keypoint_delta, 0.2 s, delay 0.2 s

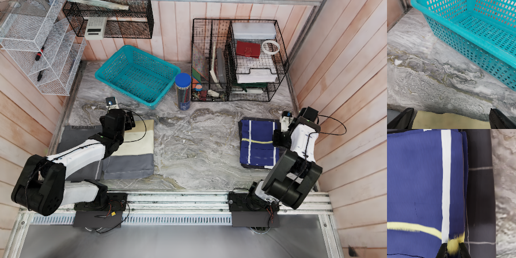R 372 871 401, -3 96 26, 99 6 -13, 9. L -305 842 514, -19 50 84, 98 1 22, 76. Camera 950, 2 88 47, 100 -2 0

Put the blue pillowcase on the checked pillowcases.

R534533510507496513490494518 L564484463496587417513570433
